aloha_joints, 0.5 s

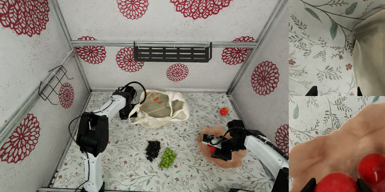R joints -7 77 46 -54 -18 -73, 233 -281 67, 16 28 -95, 93 -37 5, 53. L joints -15 117 96 -57 0 -27, 429 192 89, 22 -5 -97, 19 -98 10, 50. Camera -96 73 818, 70 3 -71, 4 -100 -1
[-0.264, 2.050, 1.680, -0.987, 0.003, -0.472, 0.54, -0.120, 1.338, 0.799, -0.939, -0.312, -1.283, 0.57]

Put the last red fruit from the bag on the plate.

[-0.264, 2.069, 1.703, -1.022, -0.010, -0.491, 0.53, -0.116, 1.381, 0.782, -0.927, -0.345, -1.304, 0.14]
